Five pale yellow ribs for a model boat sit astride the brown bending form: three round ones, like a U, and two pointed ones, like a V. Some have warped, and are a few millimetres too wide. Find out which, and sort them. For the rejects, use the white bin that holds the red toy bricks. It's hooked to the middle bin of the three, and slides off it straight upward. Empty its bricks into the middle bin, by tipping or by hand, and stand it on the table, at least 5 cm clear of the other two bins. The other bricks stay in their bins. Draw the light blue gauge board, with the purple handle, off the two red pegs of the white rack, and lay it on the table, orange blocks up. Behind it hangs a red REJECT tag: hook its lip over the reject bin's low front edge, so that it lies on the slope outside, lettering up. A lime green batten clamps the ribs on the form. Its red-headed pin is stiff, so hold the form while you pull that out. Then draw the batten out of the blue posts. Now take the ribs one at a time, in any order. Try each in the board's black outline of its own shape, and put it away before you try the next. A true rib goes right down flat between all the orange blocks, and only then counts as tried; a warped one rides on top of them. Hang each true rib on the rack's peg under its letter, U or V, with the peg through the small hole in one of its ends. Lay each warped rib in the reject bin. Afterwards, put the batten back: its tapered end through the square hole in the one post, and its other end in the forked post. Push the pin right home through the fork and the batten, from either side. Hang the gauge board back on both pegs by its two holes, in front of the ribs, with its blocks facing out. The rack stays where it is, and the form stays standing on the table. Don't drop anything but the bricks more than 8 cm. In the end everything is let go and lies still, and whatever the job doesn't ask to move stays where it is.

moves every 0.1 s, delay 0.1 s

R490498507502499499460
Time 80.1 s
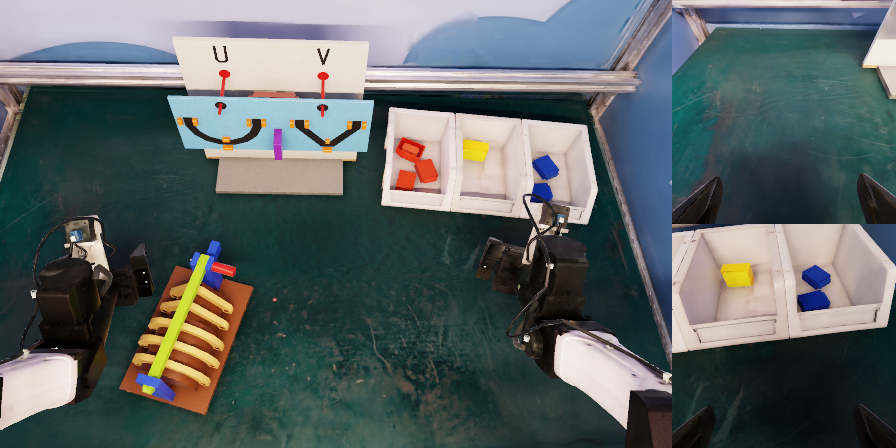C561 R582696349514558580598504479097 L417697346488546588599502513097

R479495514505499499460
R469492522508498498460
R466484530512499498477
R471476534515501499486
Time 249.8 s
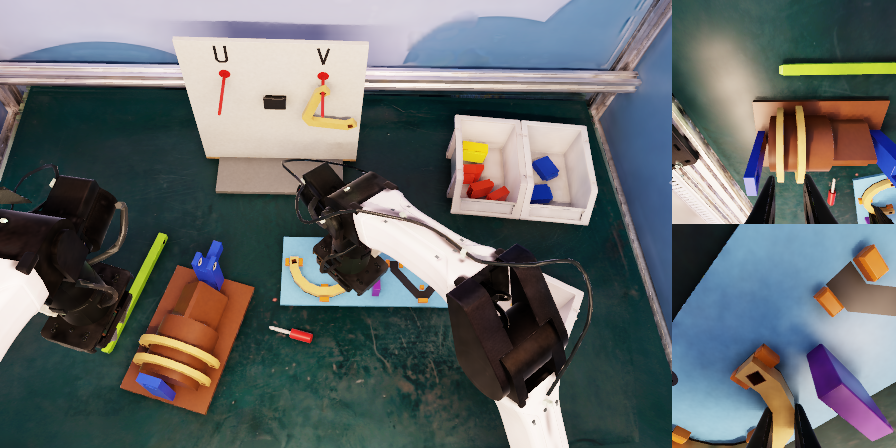C561 R512708338500600499571499429013 L432677307500600500528500596021

R499498500
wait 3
R500500500
R500502500
R500503500501500501490
R500504500
R500504500
R501504499
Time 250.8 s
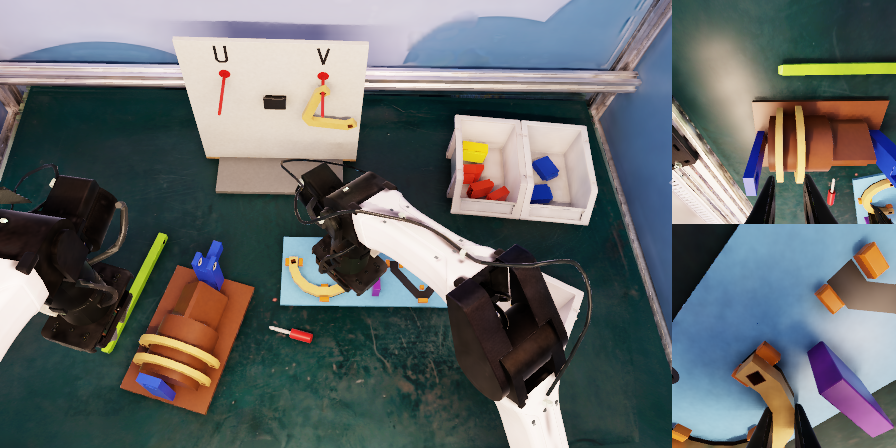C561 R512708338500600499571499429013 L432677308500600500528500596021

R501504499
R501504499
R501503499
hold
R500500500
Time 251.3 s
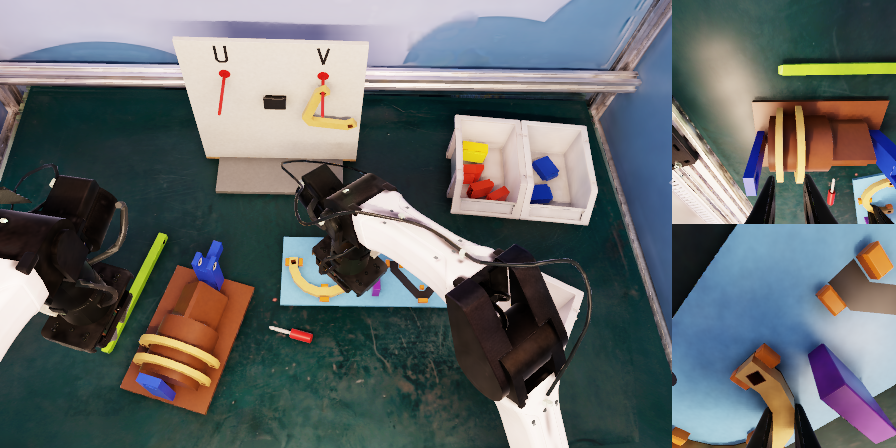C561 R512709338500600500571499429013 L432677308500600500528500596021

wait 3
R500495500
R500490500
R500482500
R500474501
R495464505505497498490
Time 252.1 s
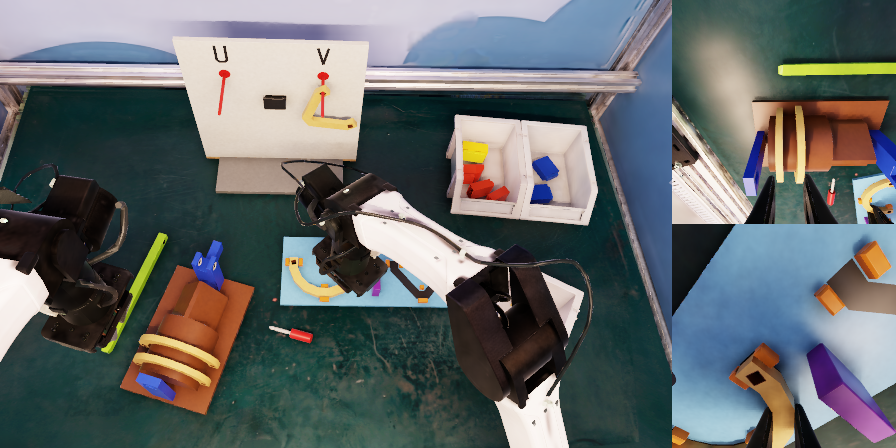C561 R512708338500600499571499429013 L432677308500600500528500596021

R490458508510495495490
R485459511515492492490
R484464513518490489490
R486470515520489487490
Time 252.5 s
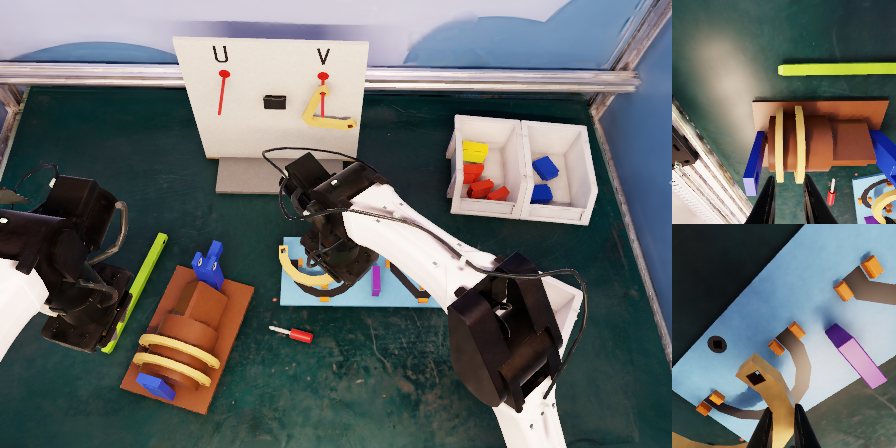C561 R507700341504600509574503433013 L432677308500600500528500596021

R488473519521489486490
R489476522522489485490
R488477524522489485490
R487480525522489484490
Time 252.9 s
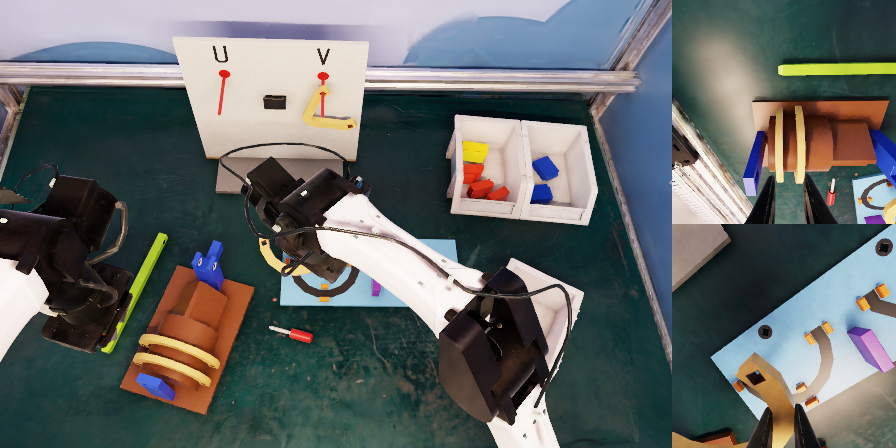C561 R501692344512595529582507443013 L432677308500600500528500596021

R485481526523489484490
R484480527524489485490
R483477528525489485490
R482475529526489486490
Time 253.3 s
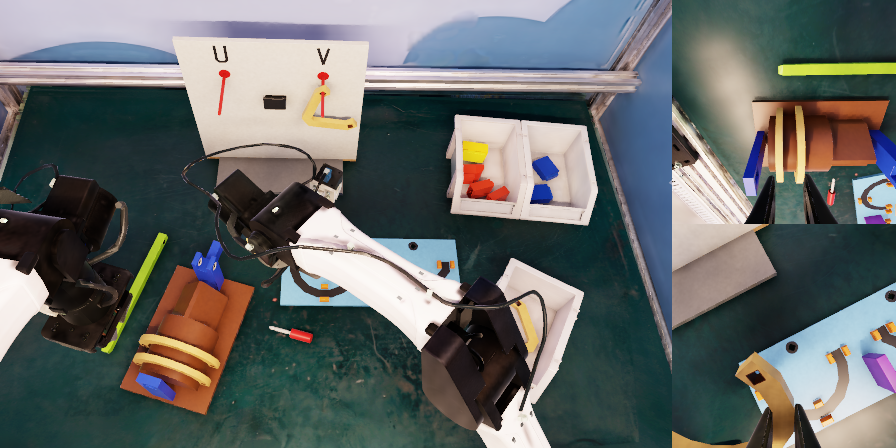C561 R496688348519586548589505455013 L432677308500600500528500596021

R481473530526489486490
R480473530526489486490
R479473529526489486490
R479474528527489486490
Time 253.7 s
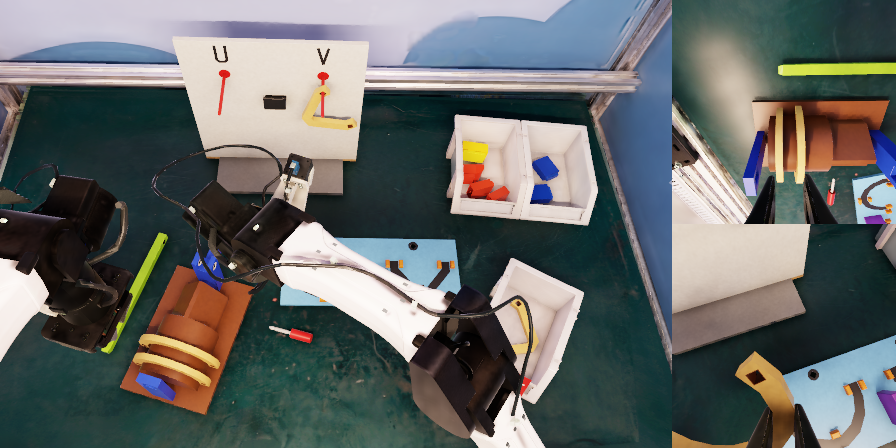C561 R490682353521571567595502469013 L432677308500600500528500596021

R479475527527489485490
R479474526527489486490
R477467526528490488490
R476462526528490489490
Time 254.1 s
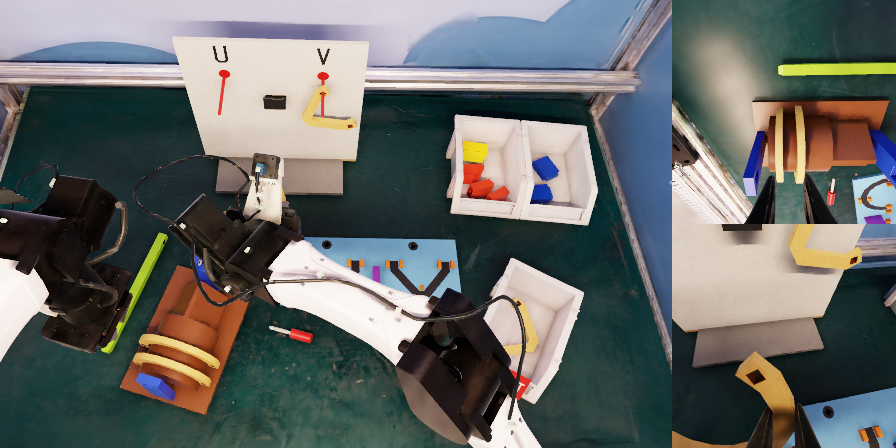C561 R484680359519553583598493482013 L432677308500600500528500596021

R475457525529490491490
R477455525529490491490
R478455525529491492490
R478455524529491492490
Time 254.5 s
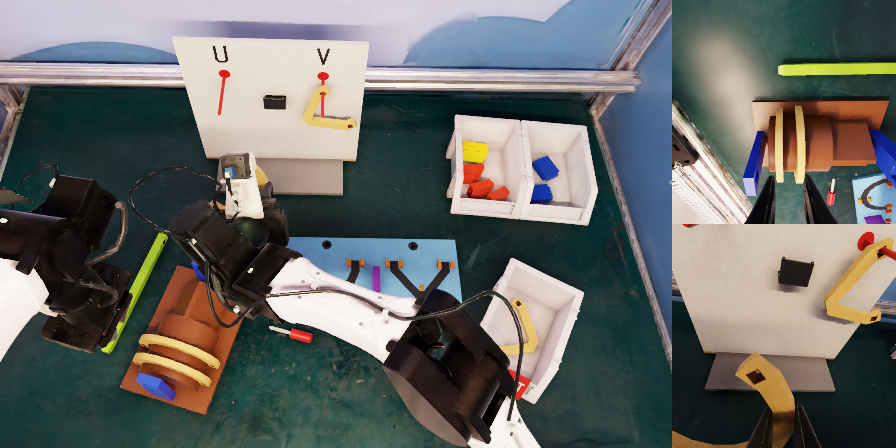C561 R477674366511529595598480495013 L432677308500600500528500596021

R478458522528491493490
R483467521523492494490
R487472520519494496490
R491475518515495499490
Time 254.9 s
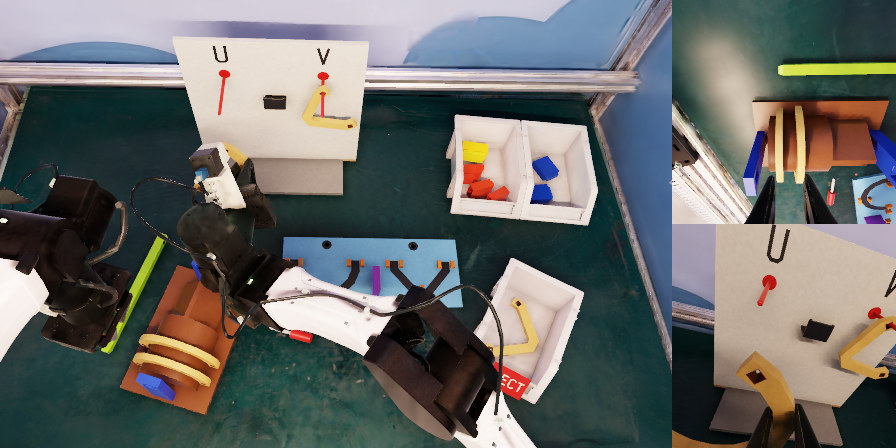C561 R471669370504511599596472499013 L432677308500600500528500596021

R495476518511497502490
R496475517509498504490
R496475516508498506490
R497479516507498506490
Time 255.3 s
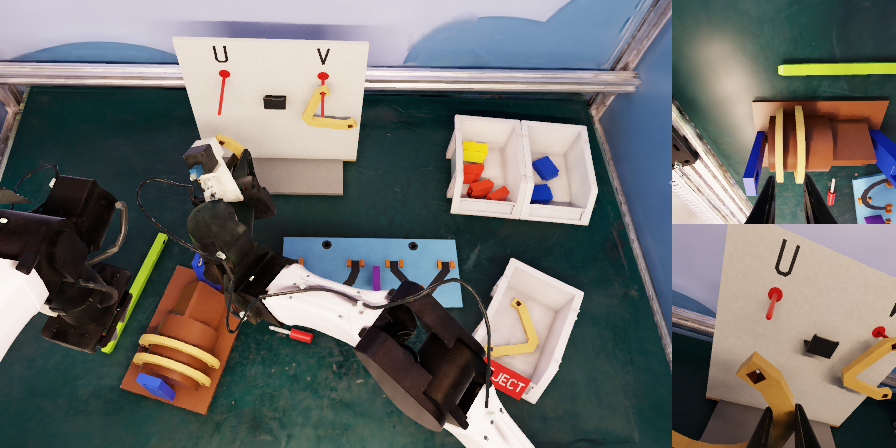C561 R470667373502505600594467499013 L432677308500600500528500596021

R497484516506498506490
R497486516505498505490
R497486513505498505490
R497486510505498505490
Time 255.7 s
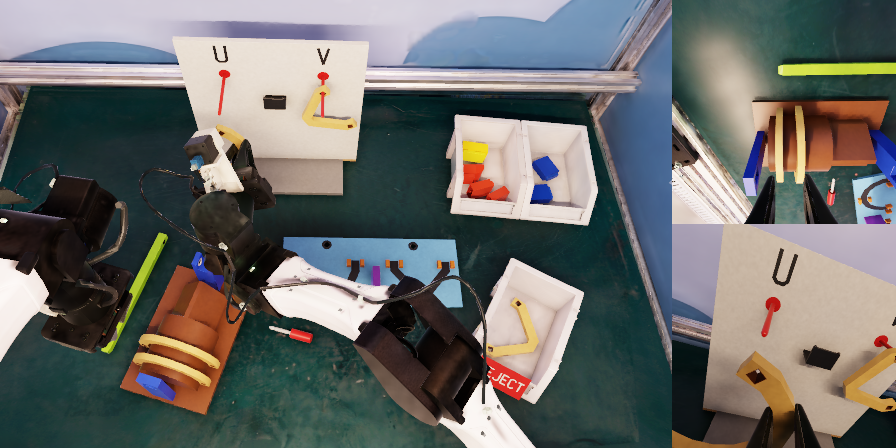C561 R470666377502503600595468499013 L432677308500600500528500596021

R497487507504499505490
R497487506504499505490
R497487506504499505490
R498488506504499505490
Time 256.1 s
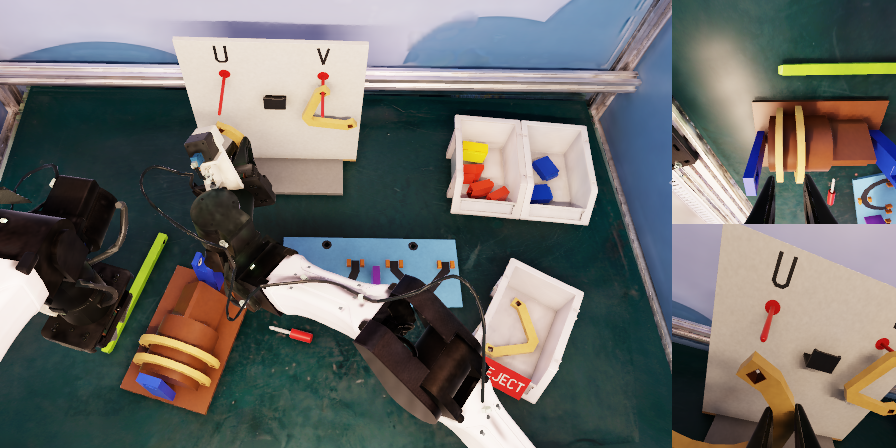C561 R470665377502503600595468499013 L432677308500600500528500596021

R499489505504499504490
R500492504503499504490
R500495502502499503490
R499497501
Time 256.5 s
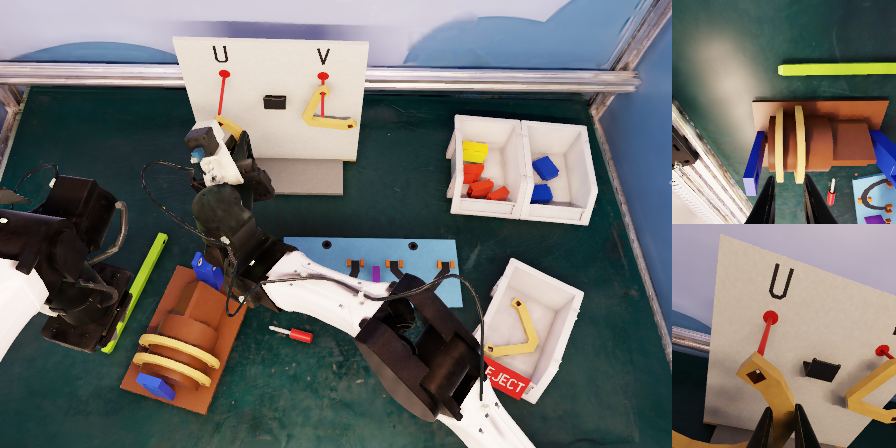C561 R470663379501501600596471499013 L432677308500600500528500596021

R499498500
hold
hold
hold
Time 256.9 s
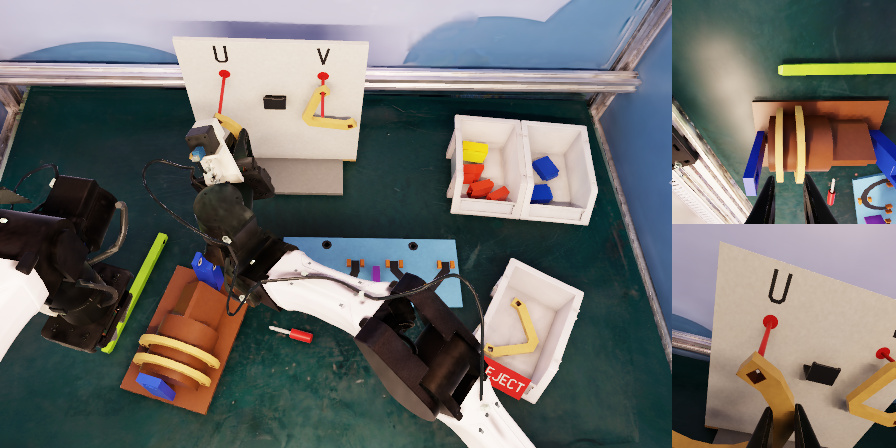C561 R470663379500500600596472500013 L432677308500600500528500596021

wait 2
R500500501
R500500502
R500501502
R500502503
R500503503
R500503502
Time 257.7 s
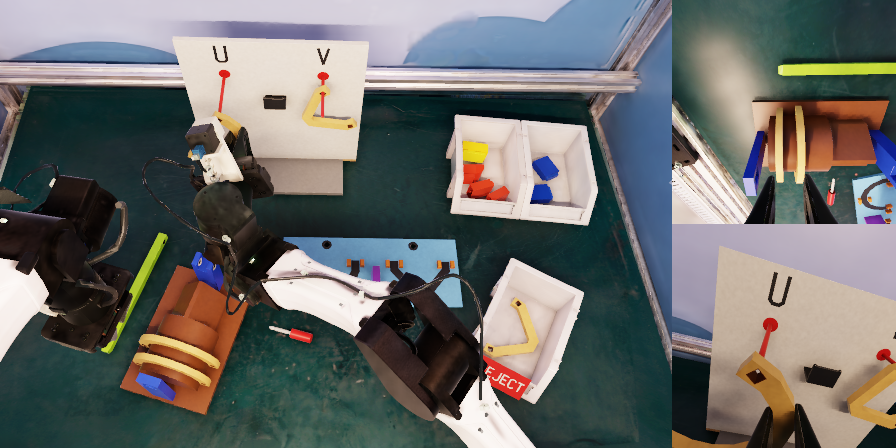C561 R469662379500499600596473500013 L432677308500600500528500596021

R500502501
R501502501
R501502501
R501502501
R500502501
R500502500
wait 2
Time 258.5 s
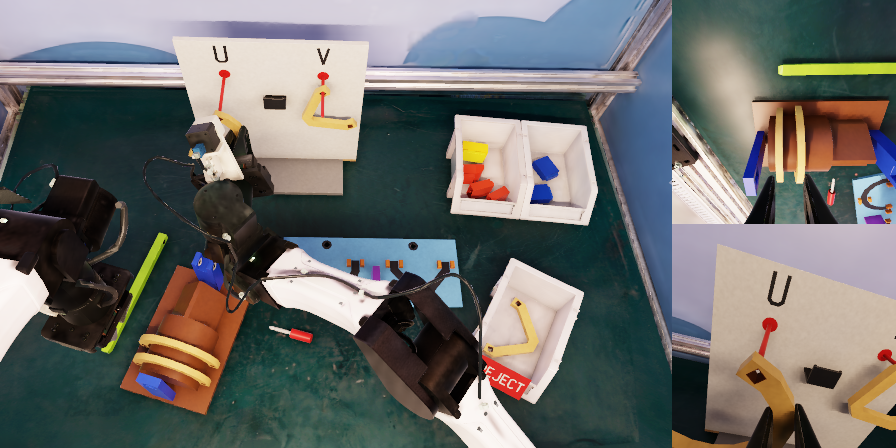C561 R469662380500499600596473500013 L432677308500600500528500596021

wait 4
R500501501
R500501502
R500501503
R500500504
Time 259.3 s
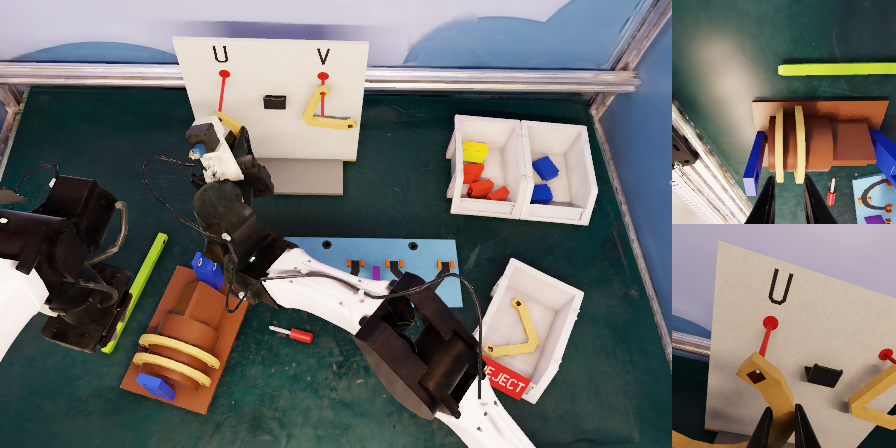C561 R469663380500500600596473500013 L432677308500600500528500596021

R500500504
R500499504
R500499505
R501500506
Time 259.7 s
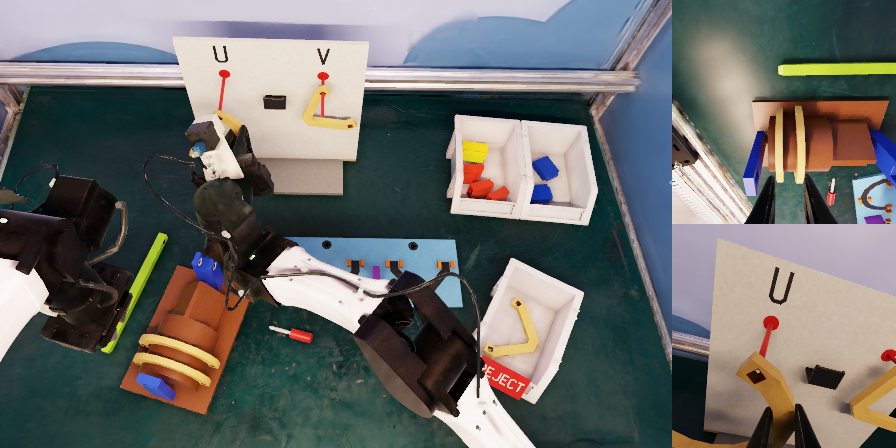C561 R469663381500500600596473500013 L432677308500600500528500596021

R501500508
R501499509
R500499509
R500500509
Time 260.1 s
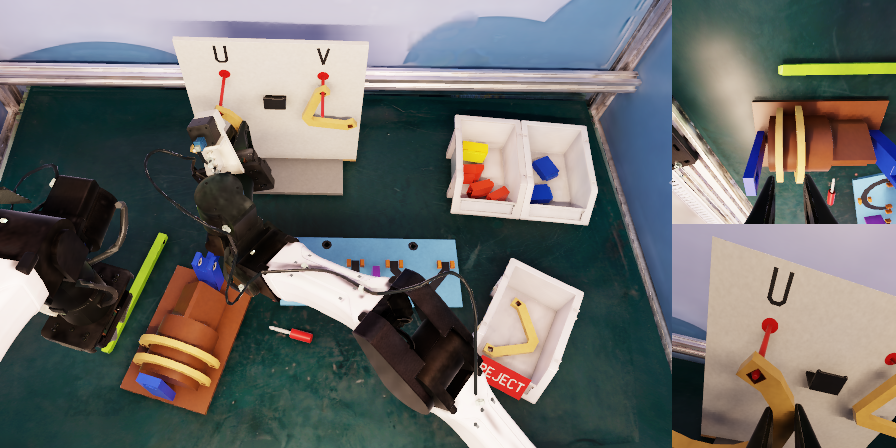C561 R469663383500500600596473500013 L432677308500600500528500596021

R500500509
R500500508
R500500508
R500500509
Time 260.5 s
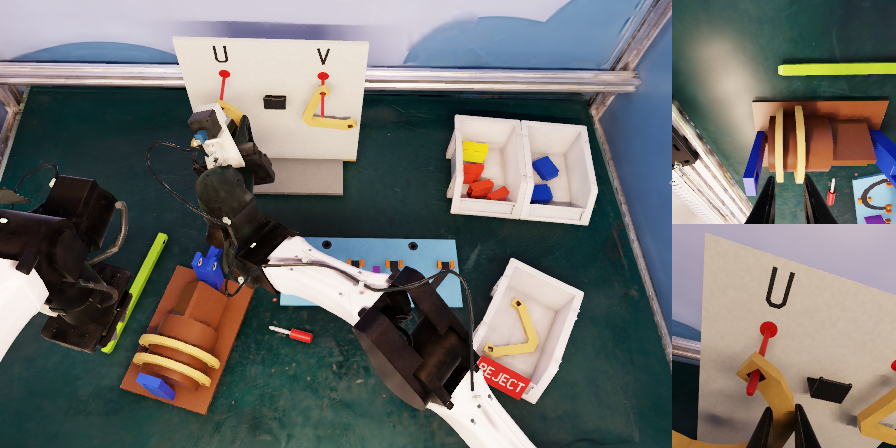C561 R469663386500500600596473500013 L432677308500600500528500596021

R500500509
R500500509
R500500509
R500500508
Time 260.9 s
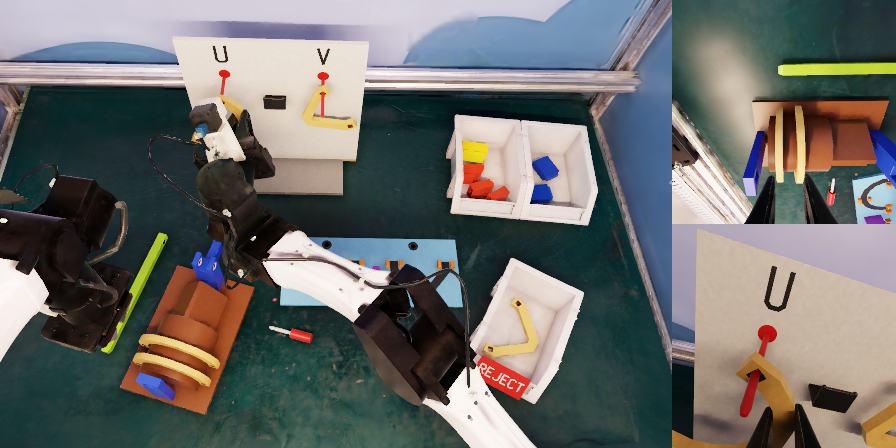C561 R469663388500500600596473500013 L432677308500600500528500596021

R500500509
R500501509
R500500508
R500500508
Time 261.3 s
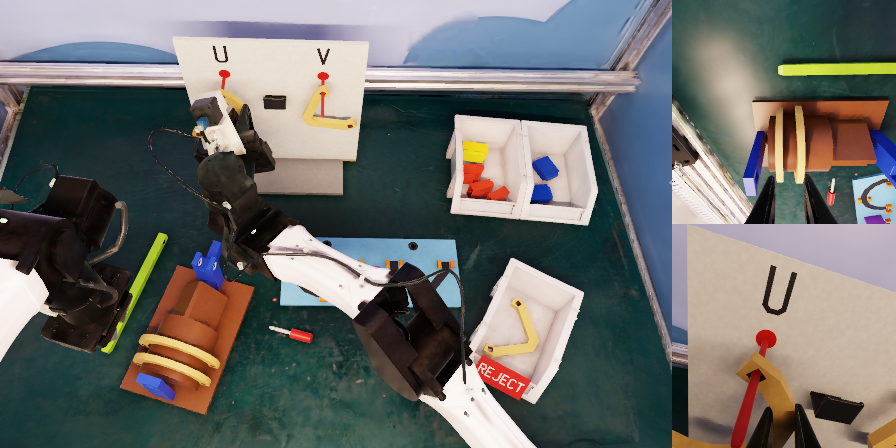C561 R469663391500500600596473500013 L432677308500600500528500596021

R500500509
R500500509
R501501506
R501501503
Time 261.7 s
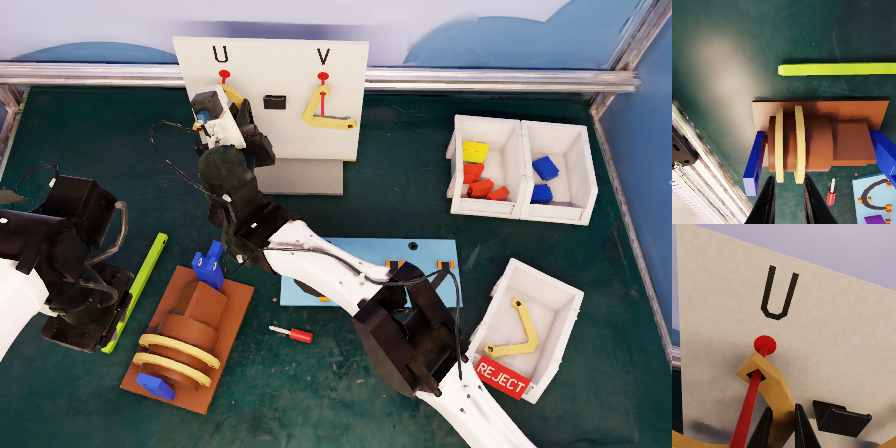C561 R469663393500500600596473500013 L432677308500600500528500596021

hold
hold
R500500501500501500521
R500500501500501500521
R501500501500501500518
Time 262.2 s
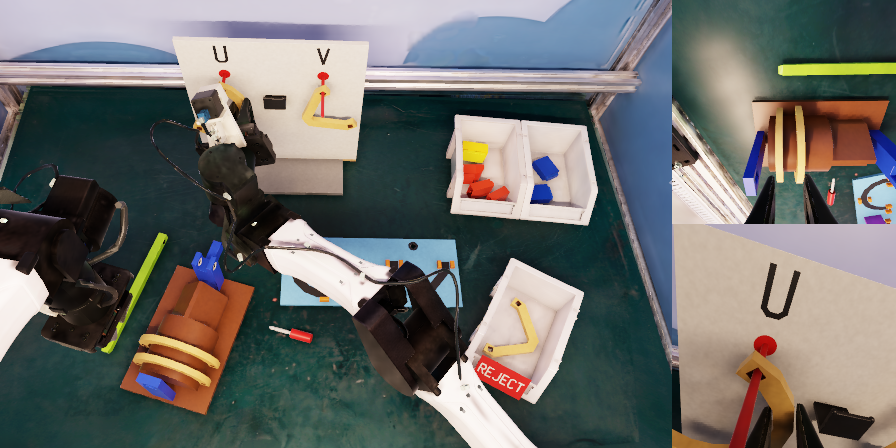C561 R469663394500500600596473500024 L432677308500600500528500596021

hold
hold
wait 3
R499501487
R497501474500499500500
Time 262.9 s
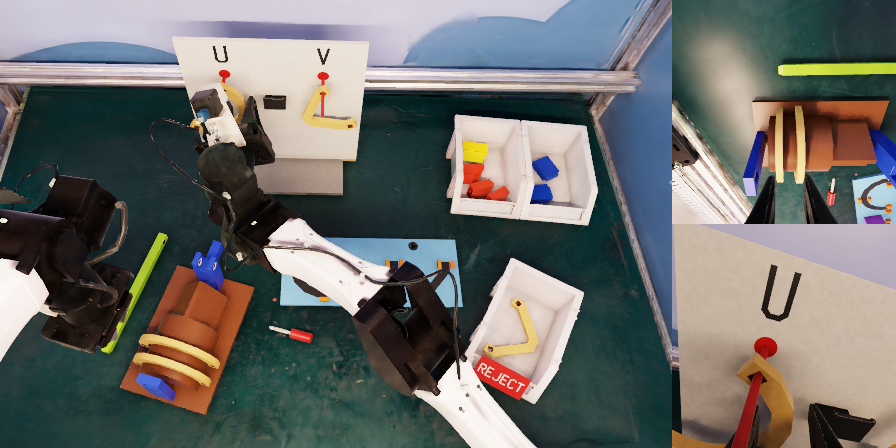C561 R469663394500500600596473500033 L432677308500600500528500596021

R497500462
R497480454503499503500
R508456468508500507500
R522445485510501510500
